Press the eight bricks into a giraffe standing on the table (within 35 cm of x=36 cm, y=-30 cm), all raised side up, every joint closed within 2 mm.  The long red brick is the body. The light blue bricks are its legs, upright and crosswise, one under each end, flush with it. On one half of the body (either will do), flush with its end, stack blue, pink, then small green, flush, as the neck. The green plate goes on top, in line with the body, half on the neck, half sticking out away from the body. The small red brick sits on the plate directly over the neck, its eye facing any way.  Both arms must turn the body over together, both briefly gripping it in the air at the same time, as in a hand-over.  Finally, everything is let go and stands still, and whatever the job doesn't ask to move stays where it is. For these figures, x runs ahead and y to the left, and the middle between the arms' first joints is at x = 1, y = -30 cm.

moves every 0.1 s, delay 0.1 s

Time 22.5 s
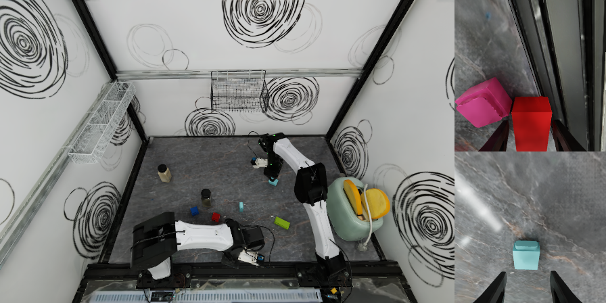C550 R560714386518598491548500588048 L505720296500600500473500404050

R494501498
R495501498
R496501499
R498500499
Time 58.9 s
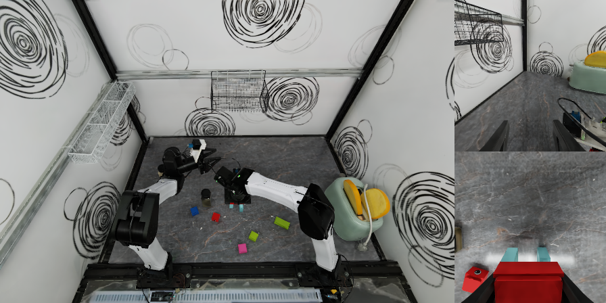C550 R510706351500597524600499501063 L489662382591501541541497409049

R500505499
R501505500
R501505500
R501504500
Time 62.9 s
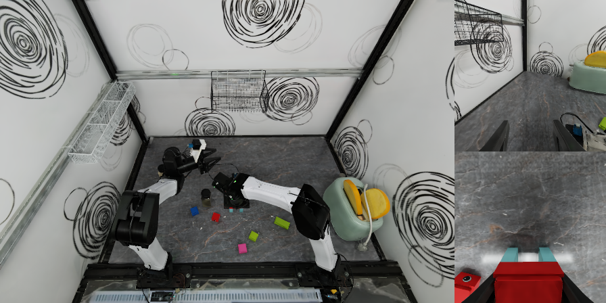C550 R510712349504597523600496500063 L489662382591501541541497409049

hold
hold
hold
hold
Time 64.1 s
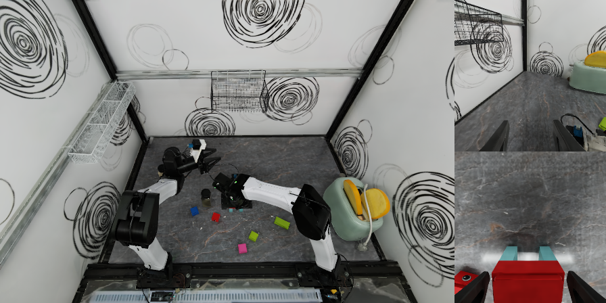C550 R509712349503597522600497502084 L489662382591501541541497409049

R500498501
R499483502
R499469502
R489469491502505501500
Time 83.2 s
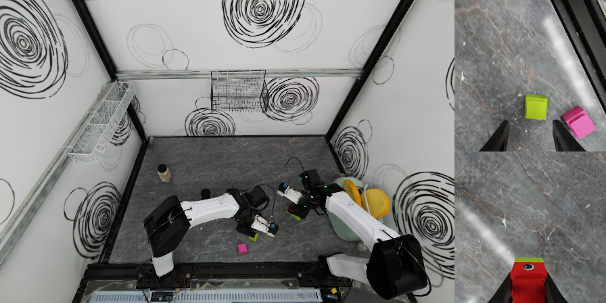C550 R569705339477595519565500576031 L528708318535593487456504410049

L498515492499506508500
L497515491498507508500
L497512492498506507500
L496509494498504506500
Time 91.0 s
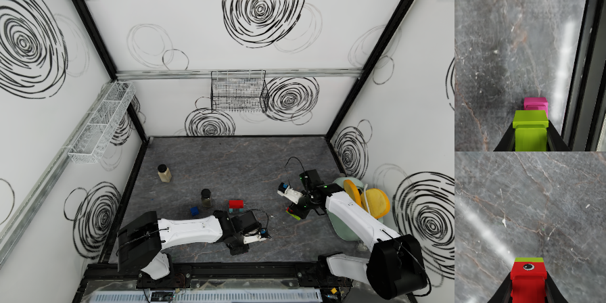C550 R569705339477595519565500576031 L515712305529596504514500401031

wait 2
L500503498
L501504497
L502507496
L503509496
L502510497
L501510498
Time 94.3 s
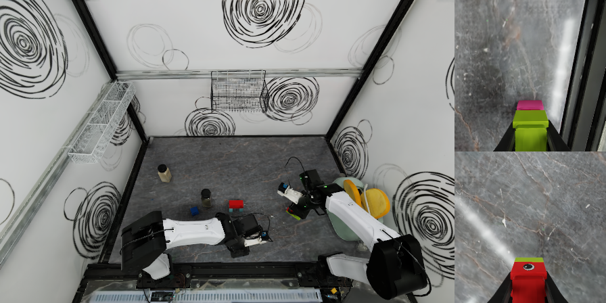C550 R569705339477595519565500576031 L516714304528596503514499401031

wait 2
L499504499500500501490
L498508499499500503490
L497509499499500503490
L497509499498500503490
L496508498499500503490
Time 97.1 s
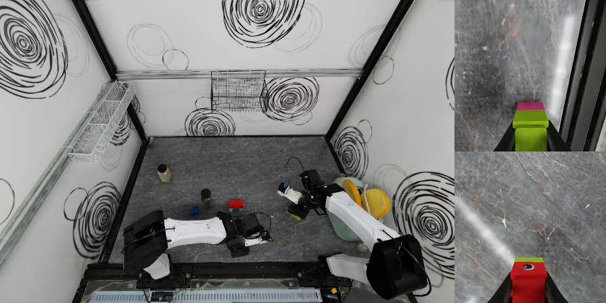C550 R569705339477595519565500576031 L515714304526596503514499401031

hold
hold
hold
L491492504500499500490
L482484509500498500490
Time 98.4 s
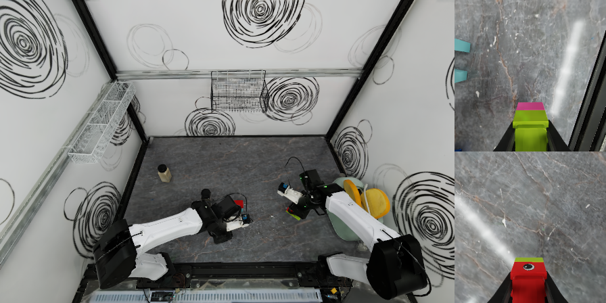C550 R569705339477595519565500576031 L498705316528596508526501403031

L467507504497502502490
L465508504497503502490
L458508508496501502490
L468507504497502502490
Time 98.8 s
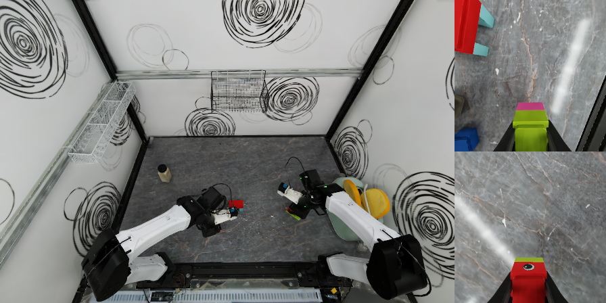C550 R569705339477595519565500576031 L486704321528596510530502405031

L470506504496503502490
L469507505496503501490
L462506511496501501490
L473505506497502500490
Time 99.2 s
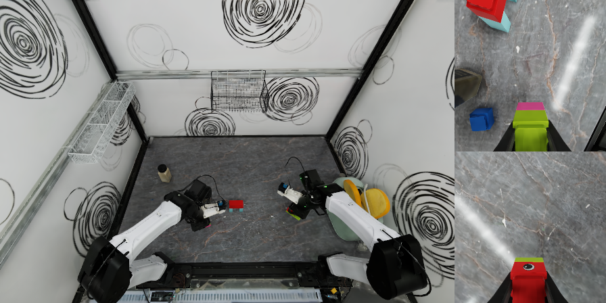C550 R569705339477595519565500576031 L475704327526596511534502406031

L478504509497504500490
L480502516497504499490
L478501523497502499490
L485502518497502499490
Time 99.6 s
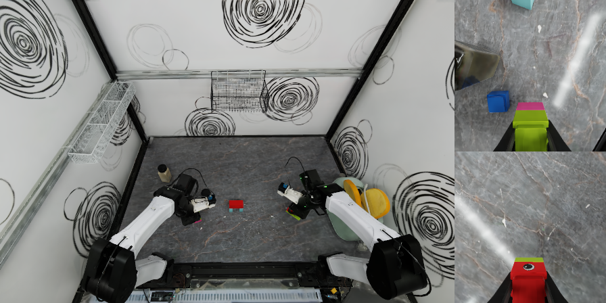C550 R569705339477595519565500576031 L464704334524596512538502407031

L491503514497503498490
L495504513497503498490
L495504514497502498490
L496505512498502498490
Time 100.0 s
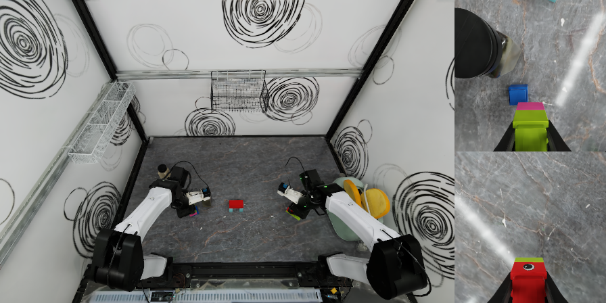C550 R569705339477595519565500576031 L461703339524596512538502408031

L498504510498502498490
L499504507498502497490
L502506507498501497490
L503509505498501497490
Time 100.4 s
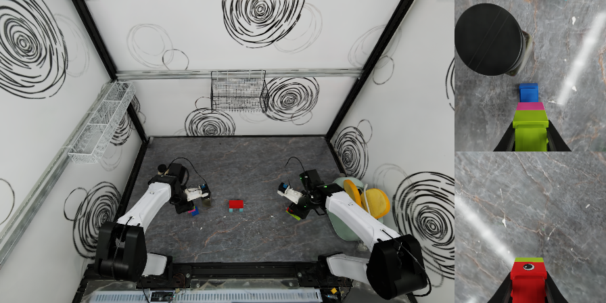C550 R569705339477595519565500576031 L459703343524596512538502408031

L505511505498501498490
L505512506498501498490
L505511505498501498490
L504509503498501498490
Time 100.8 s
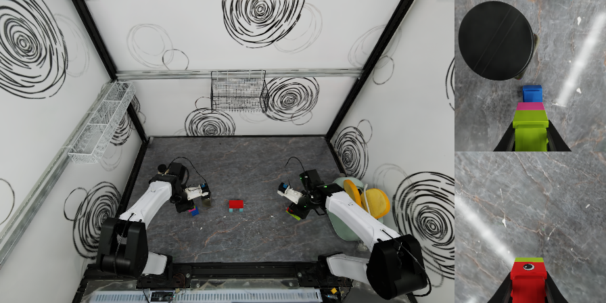C550 R569705339477595519565500576031 L459705344524596512538502408031

L504507501498501498490
L504506500498501498490
L504506499498501498490
L504506499497501498490
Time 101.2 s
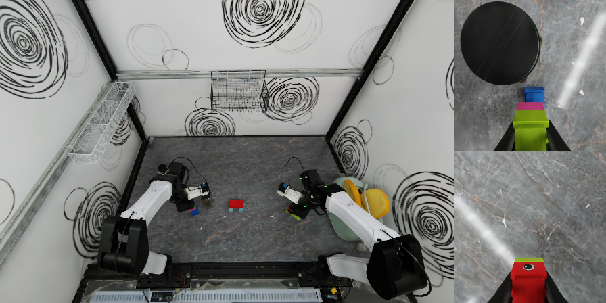C550 R569705339477595519565500576031 L459706345524596512538502408031

L503505499498501498490
L503504498
L502501499
hold
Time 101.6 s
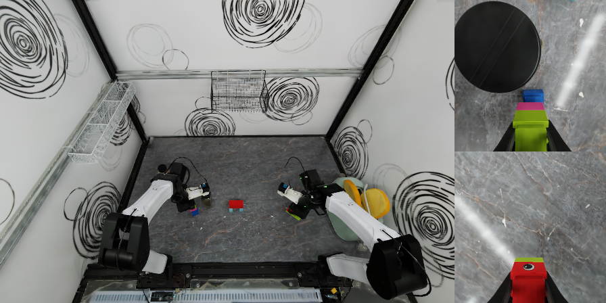C550 R569705339477595519565500576031 L460707345525596510538500407031

L500501498
L500501498
L499502498
L499501498
L499501498
L499501498
L499502498
L499501498
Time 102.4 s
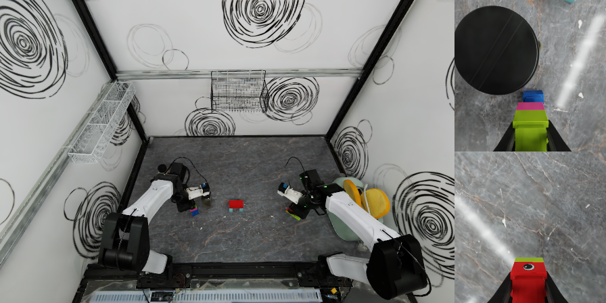C550 R569705339477595519565500576031 L460707345526596510537500407031

hold
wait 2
L501501500
L503503500500498500490
L504506500
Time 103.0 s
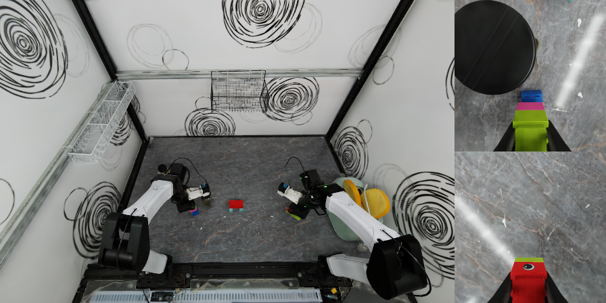C550 R569705339477595519565500576031 L460707345526596510537499407031

L505508501
L505507501
L504505502
L502503502
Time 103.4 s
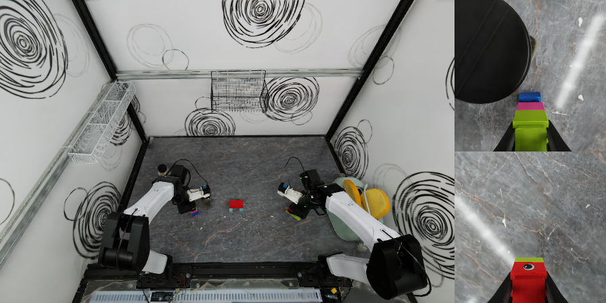C550 R569705339477595519565500576031 L461709344526596510538499407031

L501502502
L501502502
L501502501
L501502501
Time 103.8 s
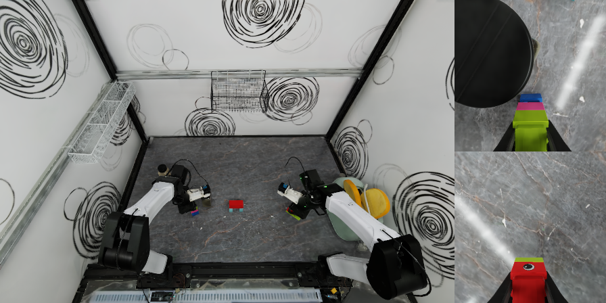C550 R569705339477595519565500576031 L461709345526596511538500408031

L500502500
hold
hold
hold
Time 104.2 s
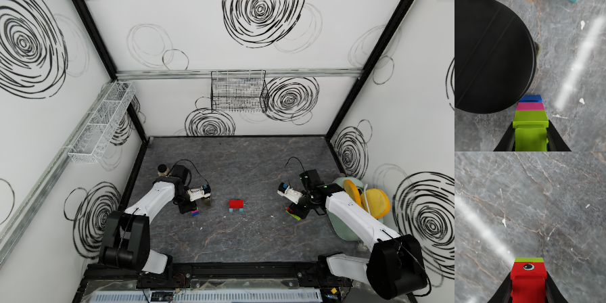C550 R569705339477595519565500576031 L462710345526596510539499408031

L499505499498500501490
L499509497496500501490
L499510497495500501490
L499508498496500501490
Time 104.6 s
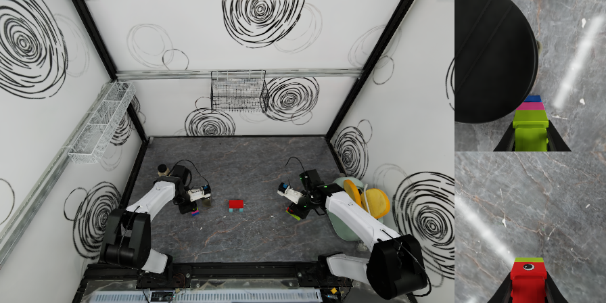C550 R569705339477595519565500576031 L461711345526596509539498408031

L498509496496500501490
L497509494495500502490
L493515487493500505490
L489522481490500507490
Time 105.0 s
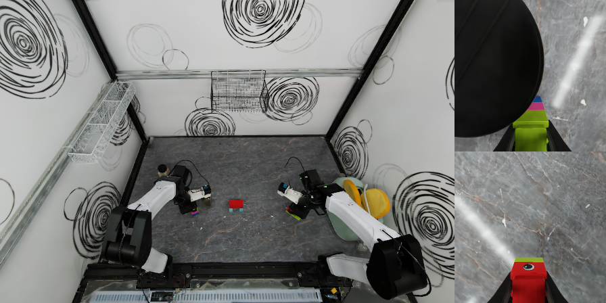C550 R569705339477595519565500576031 L462712345526596508539497408031

L485527476487500509490
L483532470485500510490
L483531470485500510490
L483530471486500510490
L488516480491500507490
L493505488495500504490
L497496494498500502490
L502487501502500499490
L501487501
L500488501
L500488501
L500488502
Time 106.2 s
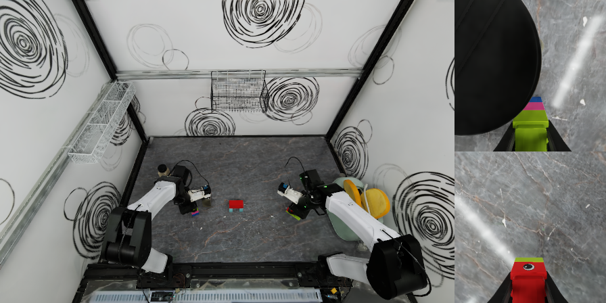C550 R569705339477595519565500576031 L461712344526596507540497408031

L500488502
L500489503
L500490503
L500493503
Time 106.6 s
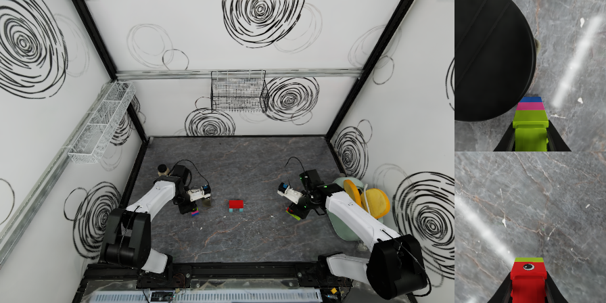C550 R569705339477595519565500576031 L461710344526596508540497408031

L500497502
hold
hold
hold
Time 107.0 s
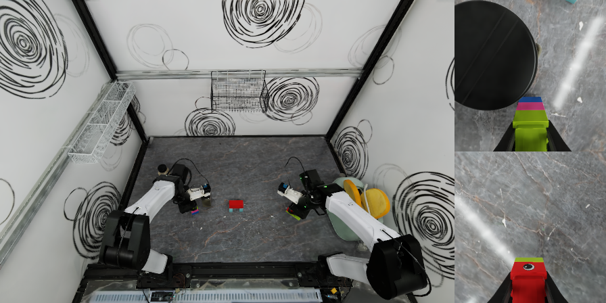C550 R569705339477595519565500576031 L462709345526596509540498408031

L498501500501501501490
L496501498
L496501498
L497502498
L498503498
L498503497
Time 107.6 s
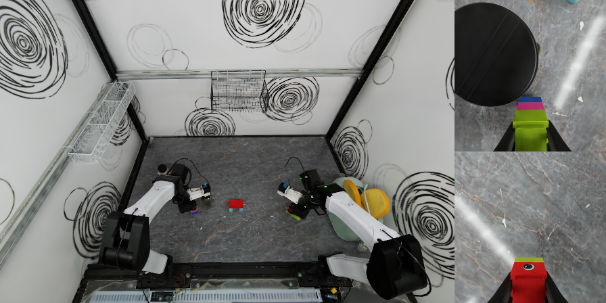C550 R569705339477595519565500576031 L461708345526596510540499408031

L498503497
L498503497
L498503497
L498503497
L498503498
L499502499
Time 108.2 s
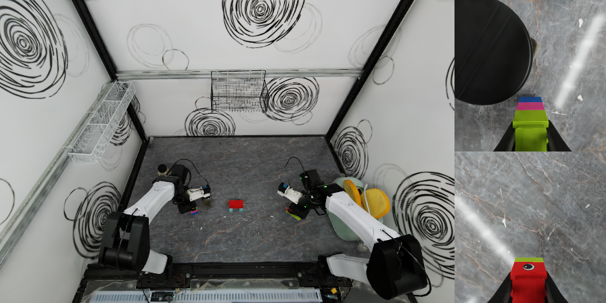C550 R569705339477595519565500576031 L461709344525596509539499408031

hold
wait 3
L500487500500495500490
L500474500500490500490
L503458499500483500490
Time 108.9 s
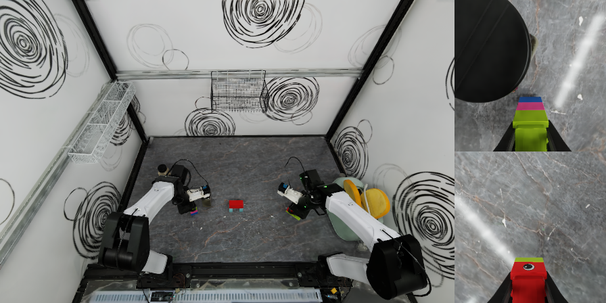C550 R569705339477595519565500576031 L460708344525596509540499408031

L507446499501478500490
L517449490500474500490
L524458479498472500490
L530475472496470500490
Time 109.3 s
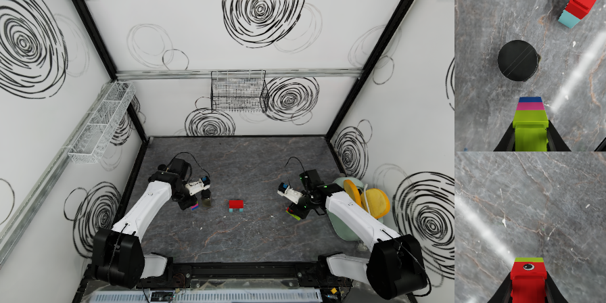C550 R569705339477595519565500576031 L464693343523596518555502416030

L531487473496469500490
L523493482498472500490
L526496492499472500490
L530498499500471500490
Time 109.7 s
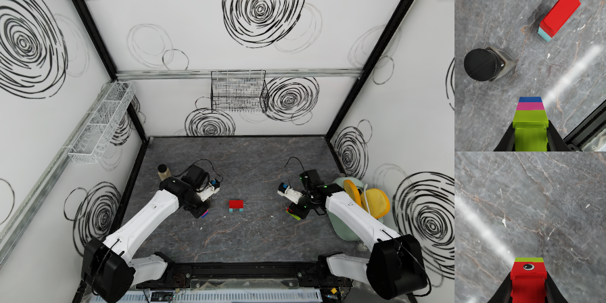C550 R569705339477595519565500576031 L475689333520596518570500428030

L528499503500475500490
L533497515501474500490
L535495525503472499490
L533494526504476499490
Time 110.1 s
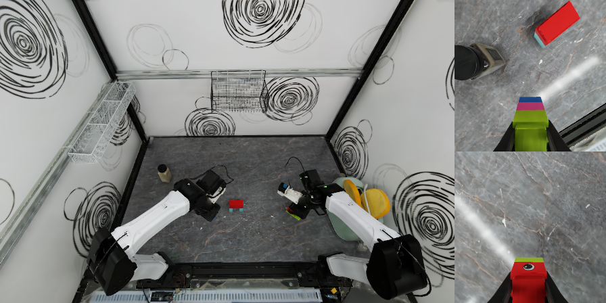C550 R569705339477595519565500576031 L484690331513597519583499444031

L534495527504476499490
L534495530504475499490
L531495528504477499490
L531498527503477500490
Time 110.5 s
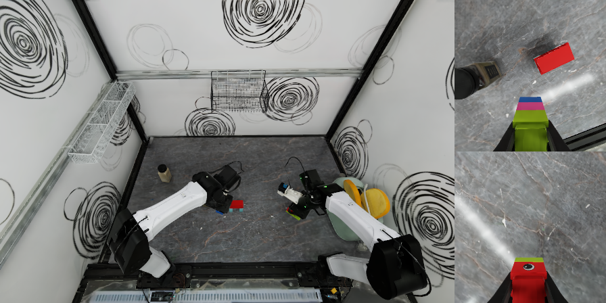C550 R569705339477595519565500576031 L494689338509597522592500462031

L530498525503478500490
L529498525503479501490
L525501521502481501490
L520502516502483502490
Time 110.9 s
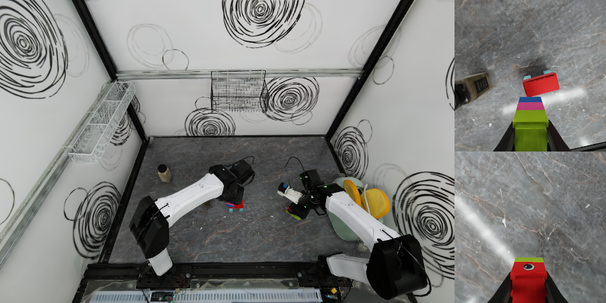C550 R569705339477595519565500576031 L504689345506597525598499479031

L516502513501485502490
L514503511502487502490
L511503509501489502490
L507503507502492503490
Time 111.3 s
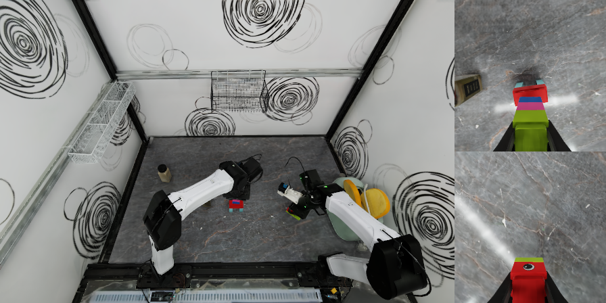C550 R569705339477595519565500576031 L510690349503597525600499491031

L506504505502494503490
L506506503502495503490
L508508504502495502490
L509509504502494502490
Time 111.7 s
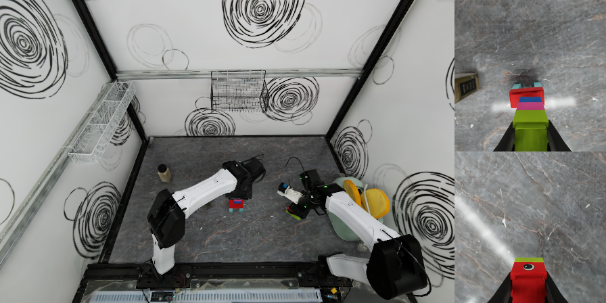C550 R569705339477595519565500576031 L511690349502597526600500495031

L508508505502495502490
L507505505502496502490
L505503505502497502490
L504501505502497502490
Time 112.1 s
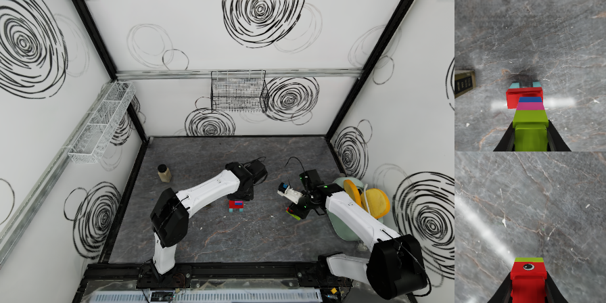C550 R569705339477595519565500576031 L512692349500597525600500498031

L504502505502497502490
L504502505502498502490
L504503505502498502490
L503503503
